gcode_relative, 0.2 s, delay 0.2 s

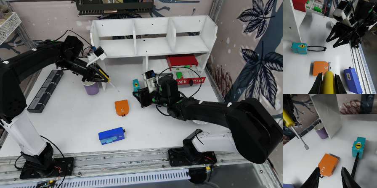R 265 -89 147, 62 70 -35, 62 -71 -33, 37. L 296 52 221, -13 -83 -54, -95 -5 31, 19. Camera -227 -69 712, 65 -5 -76, -8 -100 -1

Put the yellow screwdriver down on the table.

T1 G91 G1 X-0.7 Y16.0 Z3.6 A-0.9 B-7.0 C3.0 S38.1
T2 G91 G1 X0.0 Y0.0 Z0.0 A0.0 B0.0 C0.0 S0.0
